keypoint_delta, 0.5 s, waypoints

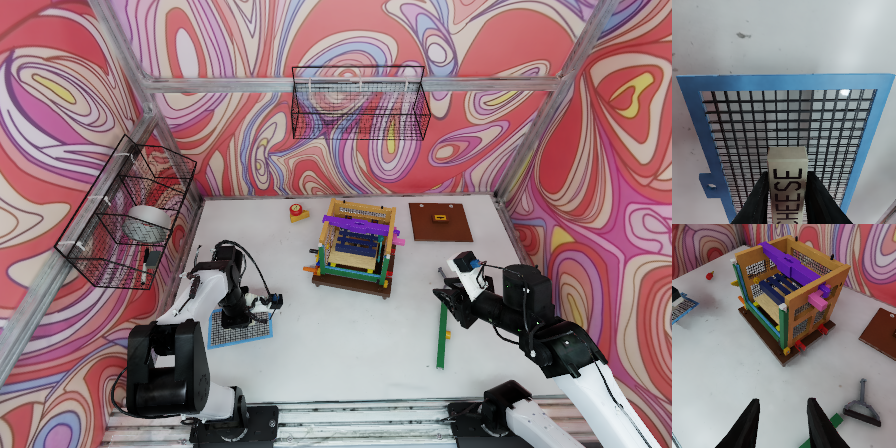R 234 645 342, -55 51 66, 77 1 64, 34. L -254 837 349, 1 100 0, 19 0 -98, 24. Camera 905, 0 77 63, 100 1 0

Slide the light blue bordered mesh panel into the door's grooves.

R500500500503500503496500497 L606450473462478641484459590
